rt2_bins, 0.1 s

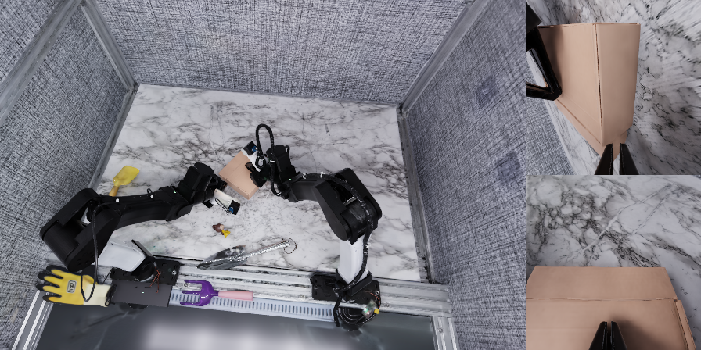R 371 30 53, 46 71 -53, 83 -55 -1, 4. L 292 107 49, 60 -39 -70, -59 39 -71, 6. Camera -106 -50 915, 46 3 -89, 9 -100 2

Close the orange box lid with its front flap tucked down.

0 128 128 128 128 128 128 248 130 130 132 121 134 132 240
